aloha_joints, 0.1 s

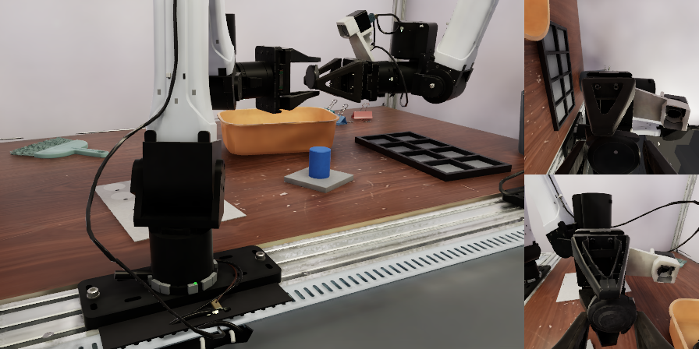R joints 25 104 30 76 -59 3, 275 -18 159, 11 99 -1, 99 -11 0, 39. L joints -28 102 35 66 59 -90, 273 -5 167, 6 -100 -1, 2 -1 100, 49. Camera -429 419 266, 86 -41 -32, -43 -90 0
[-0.486, 1.779, 0.618, 1.145, 1.029, -1.571, 0.53, 0.434, 1.810, 0.525, 1.326, -1.035, 0.058, 0.42]

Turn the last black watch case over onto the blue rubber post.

[-0.484, 1.787, 0.616, 1.155, 1.025, -1.571, 0.44, 0.431, 1.810, 0.525, 1.326, -1.035, 0.058, 0.36]
